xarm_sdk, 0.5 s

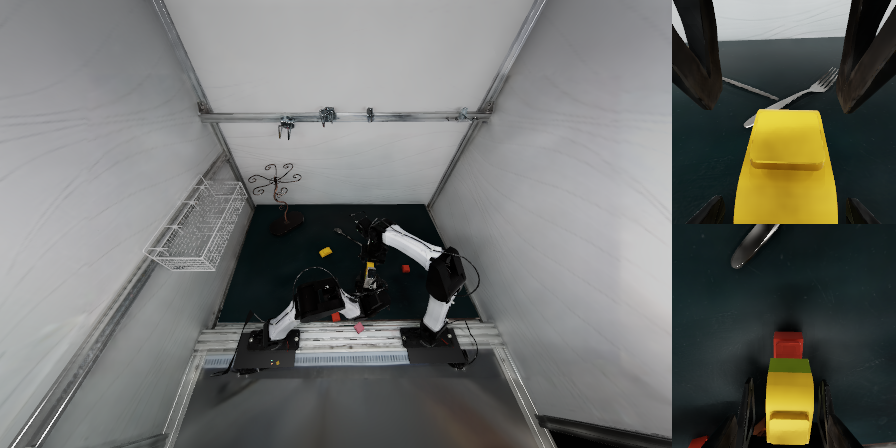R 286 -102 118, 1 2 -100, -17 -99 -2, 55. L 252 -100 47, 95 -16 -26, -16 -99 0, 76. Camera -133 65 886, 64 -1 -77, -2 -100 0
right.set_servo_cartesian([285.8, -102.3, 118.1, -179.0, -0.6, -9.7])
right.set_gripper_position(503)
left.set_servo_cartesian([251.8, -99.5, 47.1, 179.7, -74.9, -9.1])
left.set_gripper_position(695)

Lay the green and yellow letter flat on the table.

right.set_servo_cartesian([285.6, -164.6, 132.0, -179.6, -0.2, -7.4])
right.set_gripper_position(507)
left.set_servo_cartesian([221.7, -92.7, 89.0, 182.1, -74.9, -13.3])
left.set_gripper_position(724)
